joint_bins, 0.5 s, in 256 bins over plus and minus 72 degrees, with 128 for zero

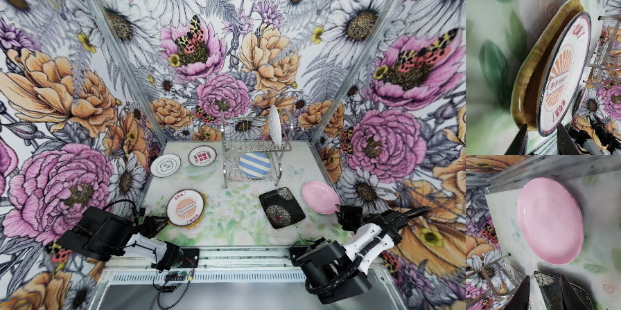R joints -67 48 34 -51 -38 37, 166 -433 132, 70 -6 -72, -71 8 -70, 31. L joints 73 99 40 -69 43 46, 143 380 53, 52 -65 -56, 40 -40 83, 29. Camera -65 57 796, 65 -1 -76, -1 -100 0

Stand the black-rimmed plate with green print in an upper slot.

128 128 128 128 128 128 84 111 103 137 140 120 110 82
